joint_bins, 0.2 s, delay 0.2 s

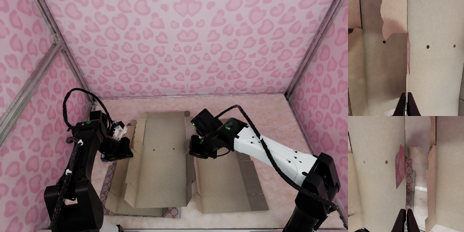R joints 44 101 91 -53 -9 53, 294 13 176, 20 41 -89, -9 -90 -44, 1. L joints 7 90 77 -72 27 5, 306 266 164, 14 -44 -89, 0 -90 44, 1. Camera -100 65 897, 63 2 -78, -3 -100 -5

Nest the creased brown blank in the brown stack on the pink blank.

136 141 145 126 132 137 0 142 136 136 122 128 146 0
